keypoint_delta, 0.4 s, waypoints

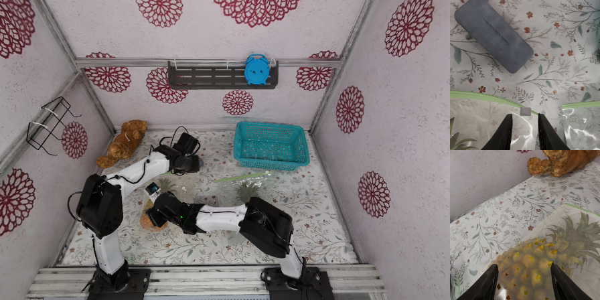R -271 757 356, -75 51 43, 58 17 80, 59. L -143 756 541, 13 88 46, 99 -15 0, 29. Camera 883, 0 76 64, 100 0 0

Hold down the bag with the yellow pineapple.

R522471502500503502518518501 L420469473511493503522493513
